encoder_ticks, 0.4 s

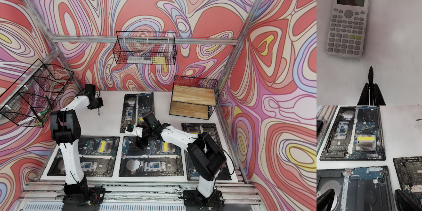R joints 43 104 67 -13 -37 -33, 264 75 112, -1 79 -61, 100 0 -2, 93. L joints 6 130 106 -36 -5 -10, 553 384 59, 47 15 -87, 32 -95 1, 4. Camera -85 -71 846, 64 1 -77, 2 -100 1
2533,3231,2809,1903,1629,1670,93,2117,3528,3253,1642,1988,1935,4

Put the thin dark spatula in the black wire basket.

2533,3231,2809,1903,1629,1670,94,2054,3436,3181,1664,1904,1830,0
